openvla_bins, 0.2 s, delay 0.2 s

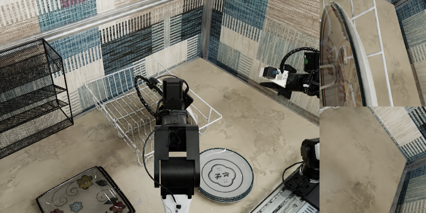R 357 -88 1133, -66 -11 75, 25 -97 8, 22. L 65 -28 1141, 17 -27 95, 64 -71 -31, 6. Camera 910, 1 -75 -66

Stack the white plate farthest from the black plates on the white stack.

128 128 128 128 128 128 62 127 132 128 114 126 129 0
